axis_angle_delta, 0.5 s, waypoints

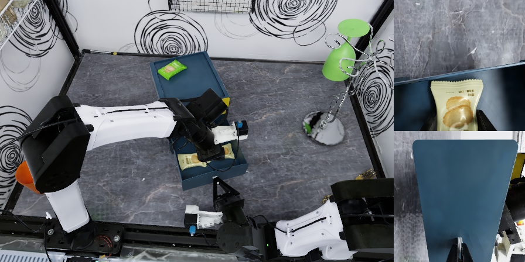R 142 -45 118, 91 38 -16, 14 8 99, 4. L 246 -48 99, 11 -47 -87, -97 -22 0, 41. Camera -117 -7 763, 54 4 -84, 7 -100 0

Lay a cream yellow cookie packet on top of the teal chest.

right position: 0.0 0.0 0.0; rotation: -0.43 0.90 -0.09 0.1; gripper: 0.0
left position: -0.1 0.2 2.1; rotation: 0.63 0.51 0.59 0.4; gripper: 3.6
